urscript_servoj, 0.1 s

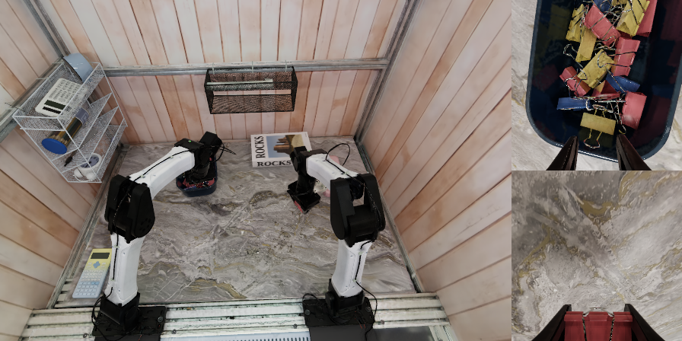R joints 10 109 80 -62 0 70, 337 -242 61, -4 1 -100, -87 -50 3, 49. L joints -27 127 111 -62 -21 -41, 455 137 98, 34 23 -91, 29 -95 -13, 34. Camera -142 -72 857, 64 -1 -77, -4 -100 -2
servoj([0.1810, 1.9068, 1.3942, -1.0837, 0.0006, 1.2162]) # right
rq_move(113) # right
servoj([-0.4759, 2.2178, 1.9451, -1.0843, -0.3680, -0.7091]) # left
rq_move(156) # left

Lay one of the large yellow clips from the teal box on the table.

servoj([0.1673, 1.9116, 1.3994, -1.0881, -0.0334, 1.2000]) # right
rq_move(132) # right
servoj([-0.4537, 2.2672, 2.0086, -1.1224, -0.3234, -0.5906]) # left
rq_move(159) # left
